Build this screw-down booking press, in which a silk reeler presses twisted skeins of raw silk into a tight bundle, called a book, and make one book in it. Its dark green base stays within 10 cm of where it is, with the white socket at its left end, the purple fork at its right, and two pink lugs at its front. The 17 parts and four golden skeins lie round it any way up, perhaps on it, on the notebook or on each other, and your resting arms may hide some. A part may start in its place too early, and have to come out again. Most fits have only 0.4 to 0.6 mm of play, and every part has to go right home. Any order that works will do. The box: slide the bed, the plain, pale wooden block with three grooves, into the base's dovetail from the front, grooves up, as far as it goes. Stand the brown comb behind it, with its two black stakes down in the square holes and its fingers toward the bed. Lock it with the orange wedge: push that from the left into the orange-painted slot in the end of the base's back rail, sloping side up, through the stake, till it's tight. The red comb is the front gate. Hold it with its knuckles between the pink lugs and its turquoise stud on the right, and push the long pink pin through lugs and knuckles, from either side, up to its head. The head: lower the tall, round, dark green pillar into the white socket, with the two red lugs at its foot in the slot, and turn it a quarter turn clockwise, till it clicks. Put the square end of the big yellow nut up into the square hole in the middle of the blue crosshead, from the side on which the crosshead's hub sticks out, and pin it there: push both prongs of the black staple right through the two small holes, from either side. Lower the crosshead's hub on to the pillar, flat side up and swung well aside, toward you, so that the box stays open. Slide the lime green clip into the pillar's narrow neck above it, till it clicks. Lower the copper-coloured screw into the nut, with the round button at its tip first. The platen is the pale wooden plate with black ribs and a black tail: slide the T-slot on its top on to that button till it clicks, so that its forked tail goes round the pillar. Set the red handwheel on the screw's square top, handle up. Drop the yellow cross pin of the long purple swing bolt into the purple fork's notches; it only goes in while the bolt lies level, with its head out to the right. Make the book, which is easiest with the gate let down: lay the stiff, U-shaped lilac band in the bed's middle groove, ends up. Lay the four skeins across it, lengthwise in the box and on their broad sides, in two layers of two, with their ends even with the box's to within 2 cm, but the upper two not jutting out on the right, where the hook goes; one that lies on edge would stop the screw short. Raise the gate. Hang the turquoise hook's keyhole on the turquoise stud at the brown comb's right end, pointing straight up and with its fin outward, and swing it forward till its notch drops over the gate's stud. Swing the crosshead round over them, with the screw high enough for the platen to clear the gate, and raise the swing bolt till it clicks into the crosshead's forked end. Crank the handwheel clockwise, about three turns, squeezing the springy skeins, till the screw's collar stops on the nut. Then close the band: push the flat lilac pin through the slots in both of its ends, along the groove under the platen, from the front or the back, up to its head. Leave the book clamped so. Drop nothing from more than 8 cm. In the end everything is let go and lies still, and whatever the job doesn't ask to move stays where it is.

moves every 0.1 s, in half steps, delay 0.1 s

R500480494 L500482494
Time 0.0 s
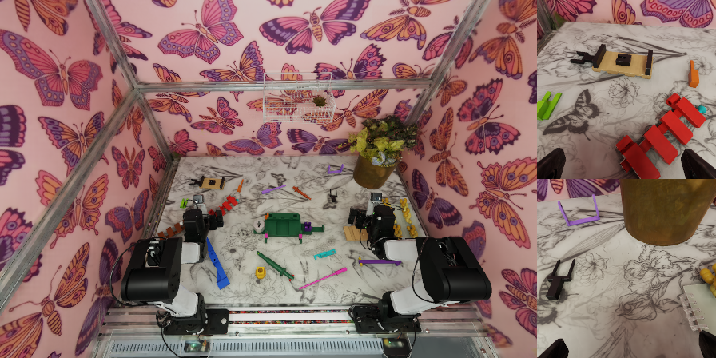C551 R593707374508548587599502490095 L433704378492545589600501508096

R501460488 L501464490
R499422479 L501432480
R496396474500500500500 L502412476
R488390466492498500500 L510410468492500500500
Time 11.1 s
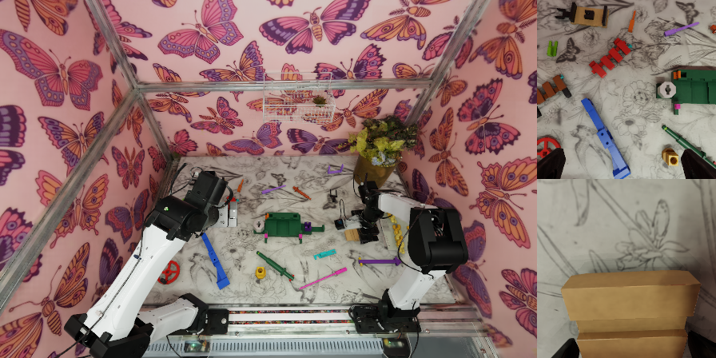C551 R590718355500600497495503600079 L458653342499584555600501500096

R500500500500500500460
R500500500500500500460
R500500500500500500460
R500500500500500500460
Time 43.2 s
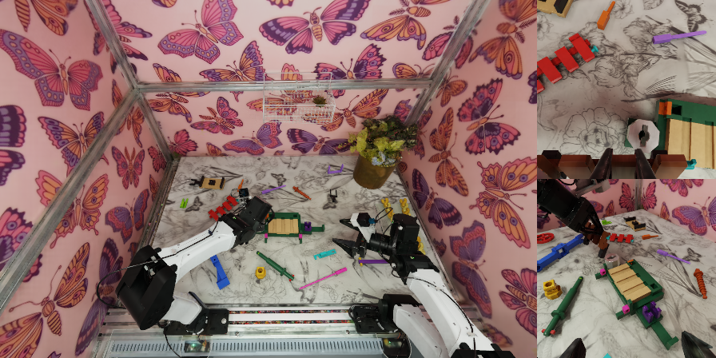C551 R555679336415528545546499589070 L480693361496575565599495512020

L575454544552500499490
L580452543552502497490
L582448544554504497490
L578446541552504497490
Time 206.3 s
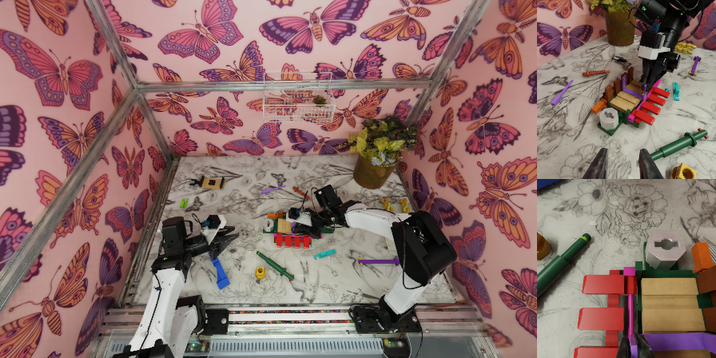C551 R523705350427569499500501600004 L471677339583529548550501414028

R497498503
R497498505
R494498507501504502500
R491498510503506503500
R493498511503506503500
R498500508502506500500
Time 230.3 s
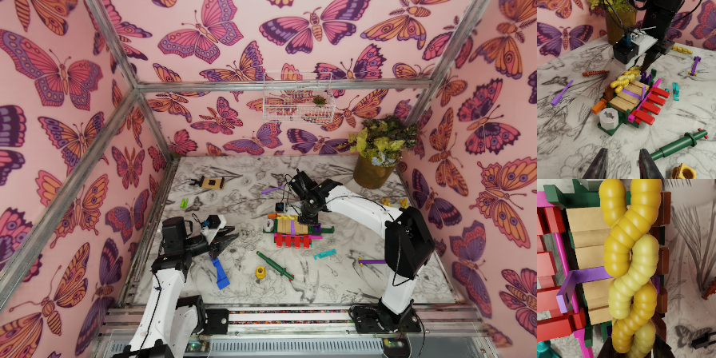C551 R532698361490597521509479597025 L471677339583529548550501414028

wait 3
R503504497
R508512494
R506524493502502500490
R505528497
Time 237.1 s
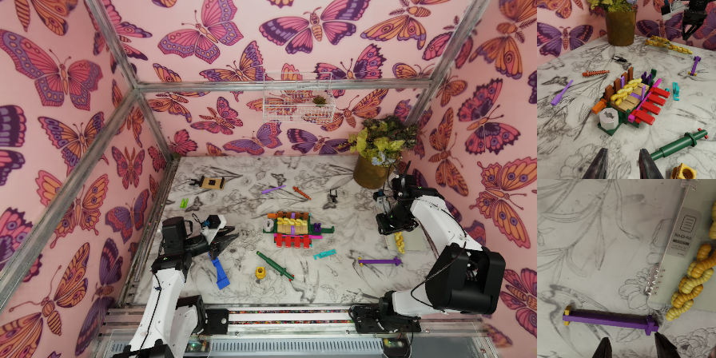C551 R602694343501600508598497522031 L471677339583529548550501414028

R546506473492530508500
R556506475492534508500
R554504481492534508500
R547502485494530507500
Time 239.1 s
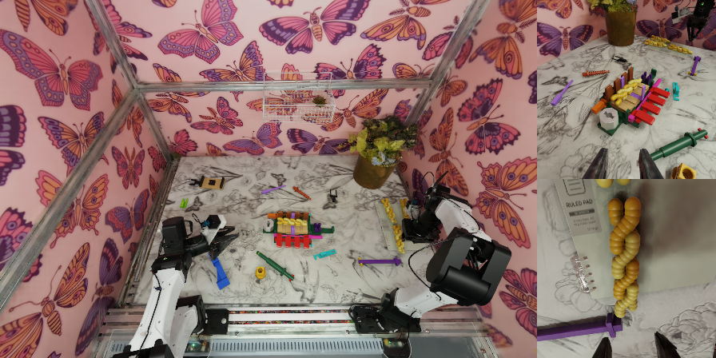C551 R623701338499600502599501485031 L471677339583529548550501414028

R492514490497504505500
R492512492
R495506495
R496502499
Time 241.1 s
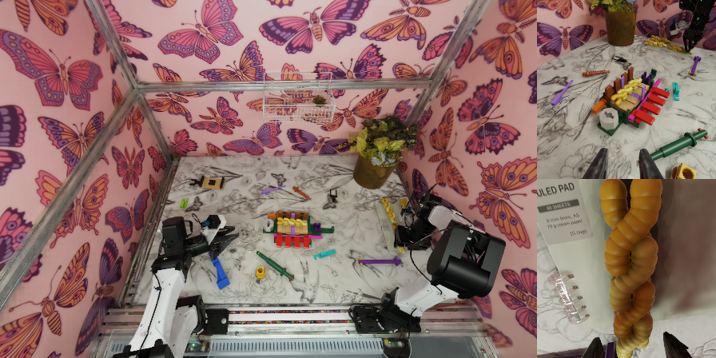C551 R622714337497600500598503483043 L471677339583529548550501414028

R503514503
R503508503
R503502503
hold
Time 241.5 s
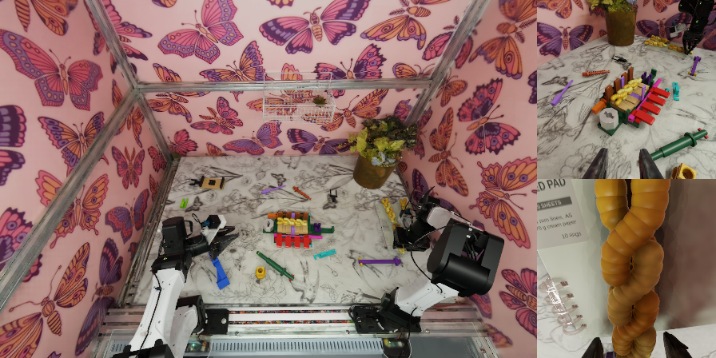C551 R622716337497600500598503483043 L471677339583529548550501414028

hold
hold
R500500500500500500460
R500500500500500500460
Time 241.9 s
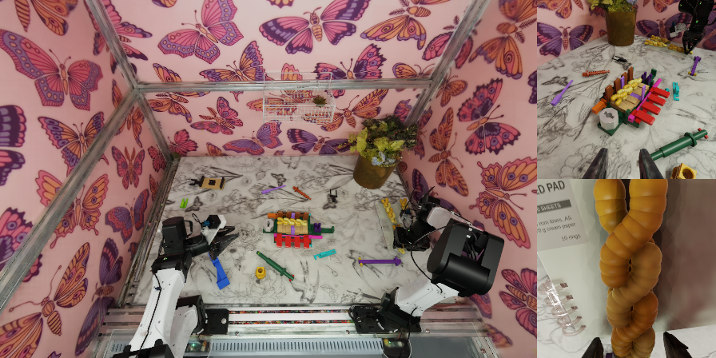C551 R622716337497600501598503483034 L471677339583529548550501414028

R500500500500500500475
R500500500500500500475
R500500500500500500475
R500478500
R500456500
R493426502500496498490
R488396507503492497490
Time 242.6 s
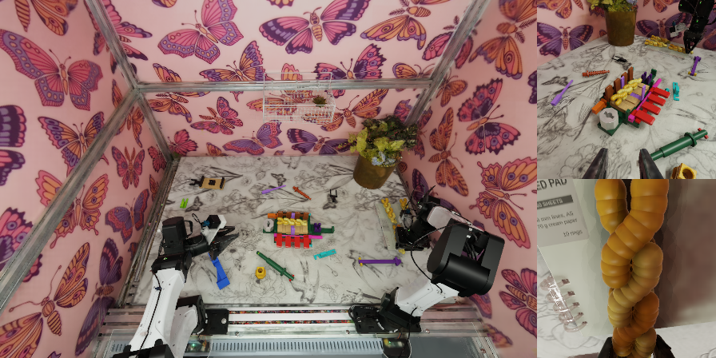C551 R622715337496600499598504483025 L471677339583529548550501414028

R460404512505480495490
R433426512505468495490
R429458504501468496490
R427470504499466496490
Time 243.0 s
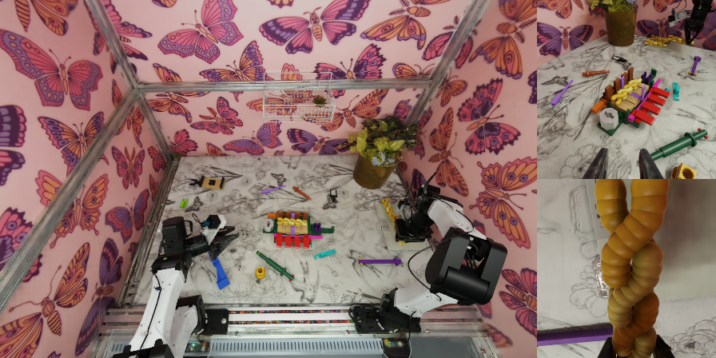C551 R616703340498600502600503493025 L471677339583529548550501414028

R426474506501464494490
R434476506504466493490
R433474505506466493490
R431474505506464493490
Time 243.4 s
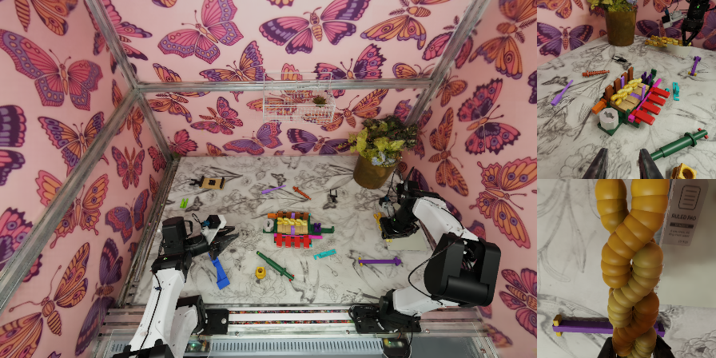C551 R604701342498600502599502512025 L471677339583529548550501414028

R439478505504468493490
R434476508504464493490
R433474510506464493490
R439472513508468494490
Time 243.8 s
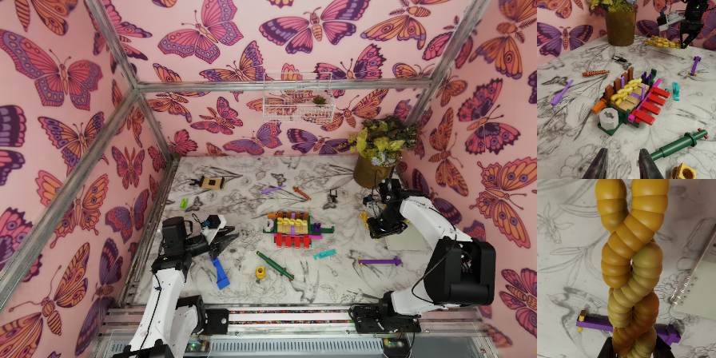C551 R594700342499600502596500530025 L471677339583529548550501414028

R435468519510466494490
R432466524512464493490
R438468523510466494490
R434470522510464494490
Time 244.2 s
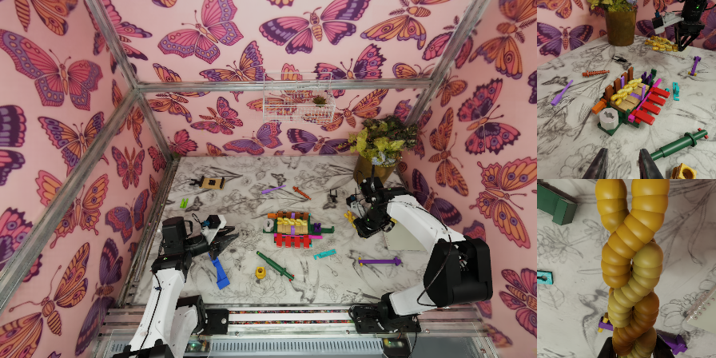C551 R582698344500600504588498547025 L471677339583529548550501414028

R432474522508462492490
R439476520506466491490
R432474522508464494490
R430474523508462494490
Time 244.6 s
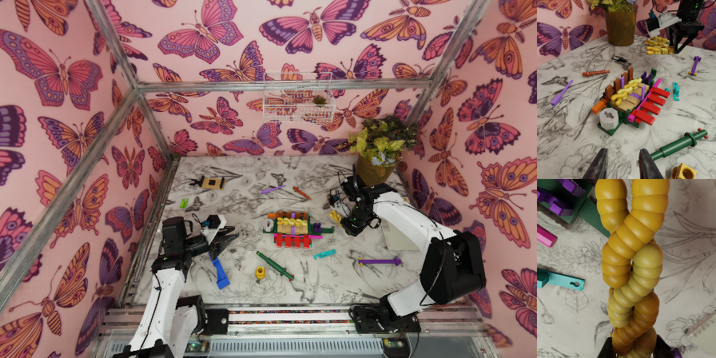C551 R571696346501600506578496563025 L471677339583529548550501414028

R439474521508466494490
R431474519508462494490
R431474521508462494490
R437476519508466494490
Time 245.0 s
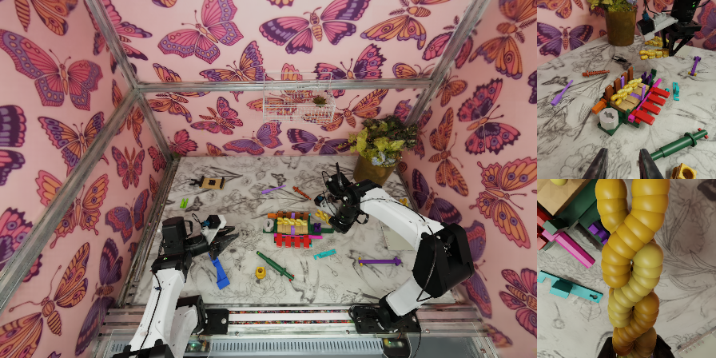C551 R560694348501600507563494577025 L471677339583529548550501414028

R431476521508462494490
R429474521508460494490
R437474521508464494490
R431474519510462494490
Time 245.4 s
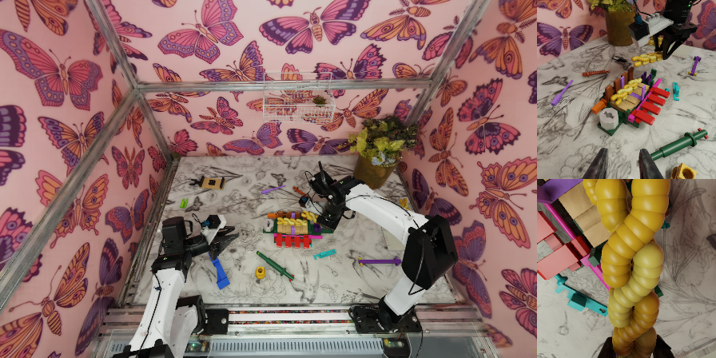C551 R550693351501600509550492586025 L471677339583529548550501414028

R431474518508460494490
R436476517508464494490
R440486516508466494490
R451494512506470493490
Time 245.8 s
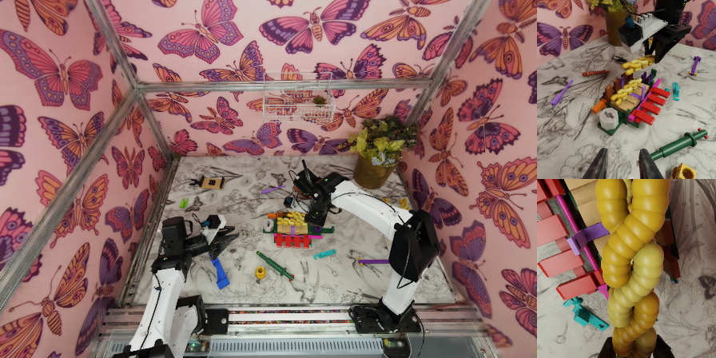C551 R539691354500599511534489594025 L471677339583529548550501414028

R458498512505474495490
R462498513507476496490
R475500510507484498490
R481500510508488500490
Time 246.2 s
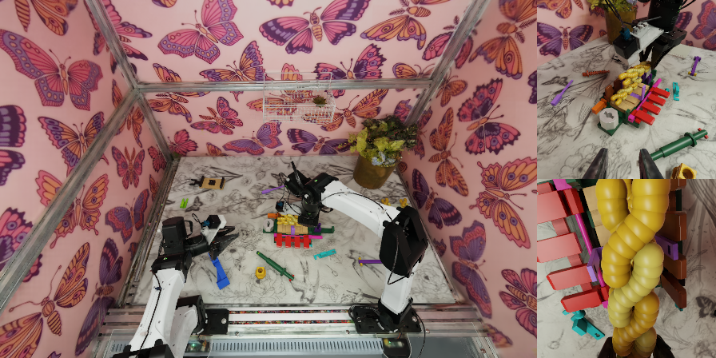C551 R534693354502599511522489597025 L471677339583529548550501414028

R487502511508492500490
R489508510508494500490
R492514506506496500490
R493518504504496499490
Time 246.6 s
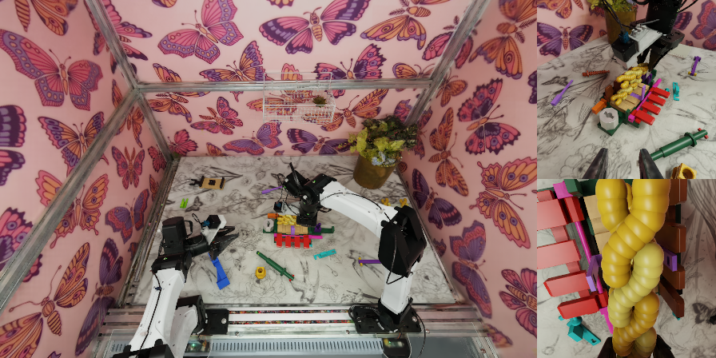C551 R533694355501599512520488597025 L471677339583529548550501414028

R493512504504496499490
R492506506504496499490
R493502504504496499490
R493500502
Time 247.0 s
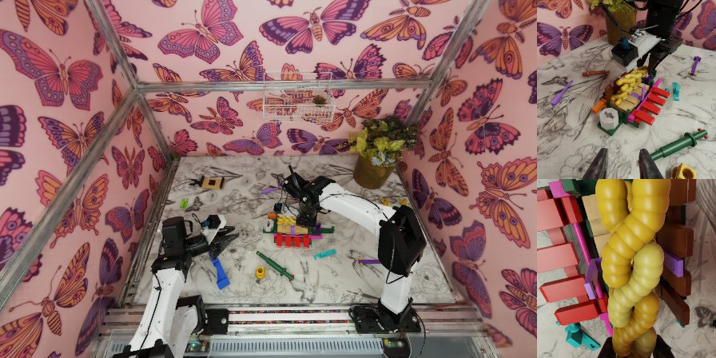C551 R533696355501599513520488597025 L471677339583529548550501414028

R493500502
R496500501
R496500501
hold
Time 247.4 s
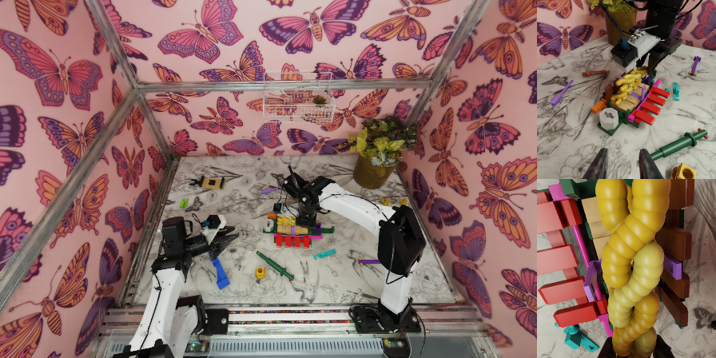C551 R532696356501599514519487597025 L471677339583529548550501414028

hold
hold
hold
hold
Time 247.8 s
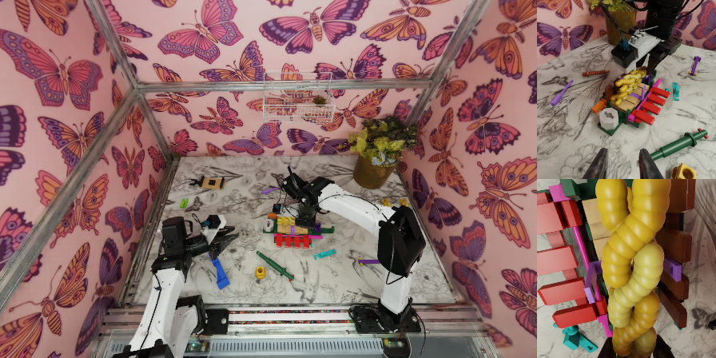C551 R532696356501599514518486597025 L471677339583529548550501414028

R500514498500500498490
R501526496501500494490
R501538494
R499542496
R498536500
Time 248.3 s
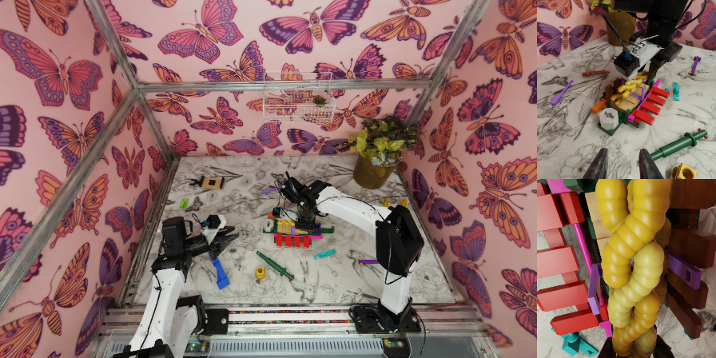C551 R532700355504599514517486598025 L471677339583529548550501414028

R497530505
R494524507
R494524507
R497516505
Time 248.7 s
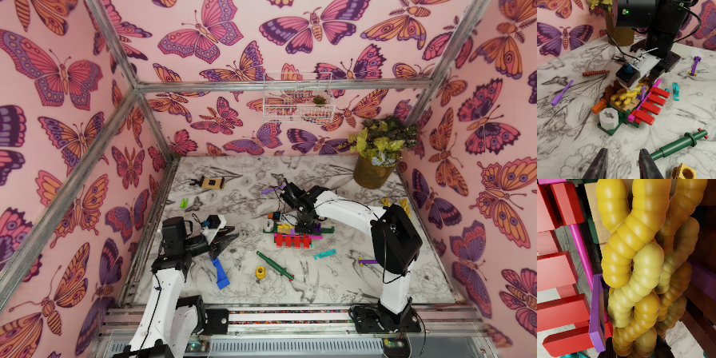C551 R532706354504599514517485598025 L471677339583529548550501414028

R497512505501500502490
R499510506499498504490
R498508508497496503490
R500506508495492503490
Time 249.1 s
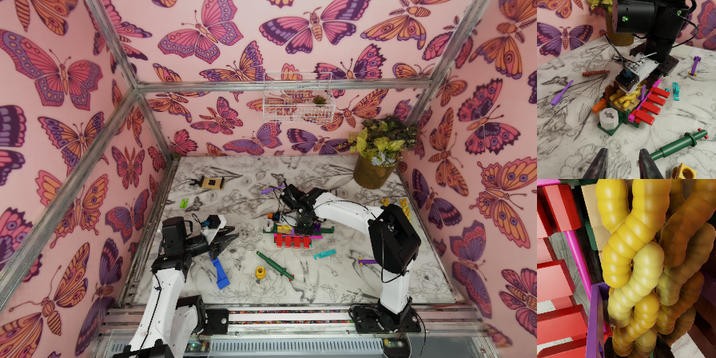C551 R532708355504599515516485598025 L471677339583529548550501414028

R500504508493490502490
R500500508491488502490
R498500508489488503490
R498500508489488503490
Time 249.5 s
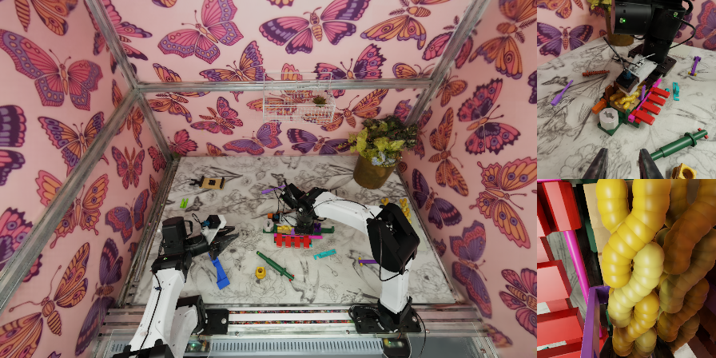C551 R532709356503599514511486598025 L471677339583529548550501414028

R499500506487488503490
R499500504487488503490
R500502500485492502490
R500502498485496502490
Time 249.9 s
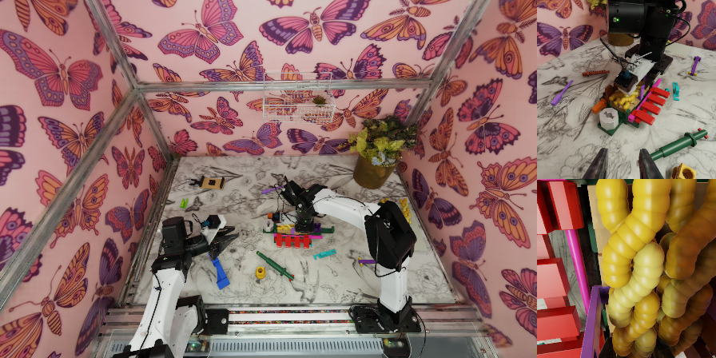C551 R532709357502600509506491599025 L471677339583529548550501414028

R500502498487498501490
R502502499491500502490
R502502499494500500490
hold
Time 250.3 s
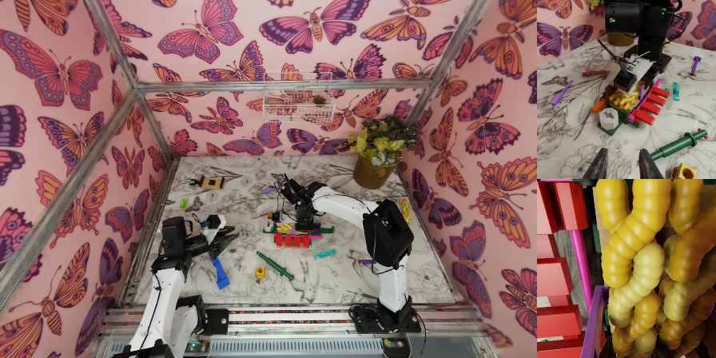C551 R532709357502600506505494600025 L471677339583529548550501414028

hold
hold
hold
hold
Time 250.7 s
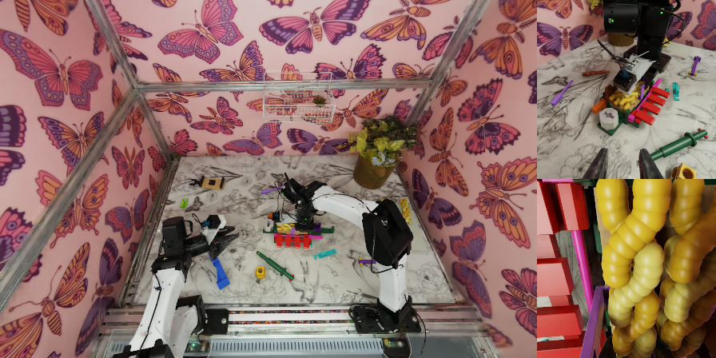C551 R532709357501600504505496600025 L471677339583529548550501414028

hold
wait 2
R501500502500500500514
R502500500500500500506
R501500502500500500505
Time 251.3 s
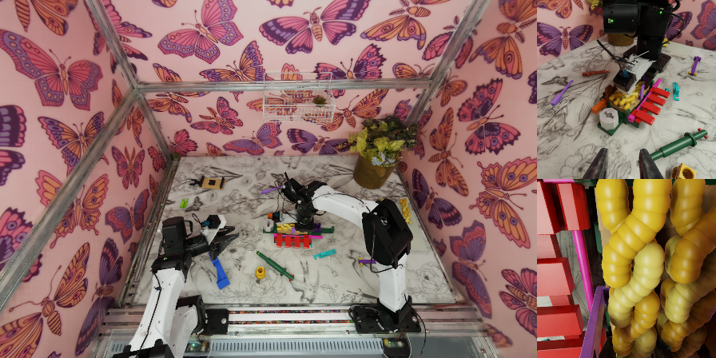C551 R532709356501600502505498600029 L471677339583529548550501414028

R500496508
R499492506
R499492506
R497492505
R496484501506502501500
R494474499508502502500
R495458495508502502500
R498440493508502502500
